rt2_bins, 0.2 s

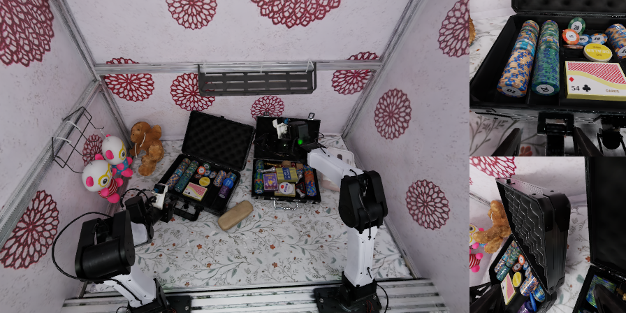R 547 -83 185, 57 67 -47, 30 -71 -64, 91. L 374 317 47, 81 -34 -48, -38 -92 0, 53. Camera -95 71 868, 65 -3 -76, -5 -100 0

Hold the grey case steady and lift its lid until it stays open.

0 113 119 136 128 127 129 5 119 132 141 128 129 130 104
